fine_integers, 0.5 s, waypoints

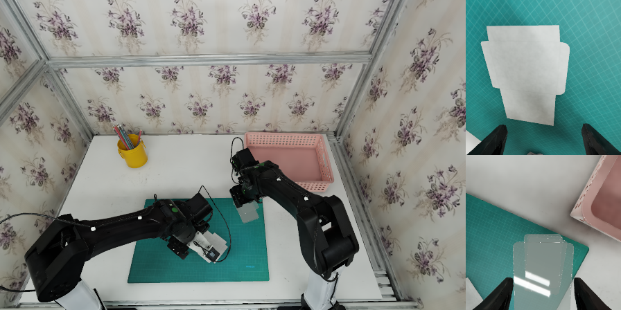R 358 -124 87, 28 11 -95, 40 -92 1, 60. L 222 51 48, 15 -11 -98, -77 61 -19, 72. Camera -115 -77 881, 64 0 -76, -1 -100 0
35807,-12362,8721,-29868,-6171,-4633,5988,22236,5055,4811,-13163,27409,-2508,7202

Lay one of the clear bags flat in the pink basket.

37296,-15698,14145,-30126,-5169,-4827,5666,20329,3461,6334,-12164,24819,-7946,5932
